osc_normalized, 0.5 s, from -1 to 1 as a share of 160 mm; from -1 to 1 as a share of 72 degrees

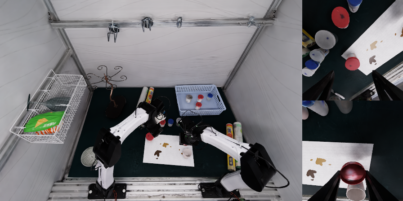R 250 -147 65, 18 5 -98, -6 -100 -6, 53. L 304 57 121, 4 -10 -99, -77 -63 3, 87. Camera -83 62 905, 62 0 -78, -1 -100 -1

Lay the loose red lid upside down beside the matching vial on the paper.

[0.001, 0.009, -0.158, 0.009, -0.001, 0.002, 0.10, -0.002, -0.009, 0.012, -0.008, -0.004, -0.004, -0.84]
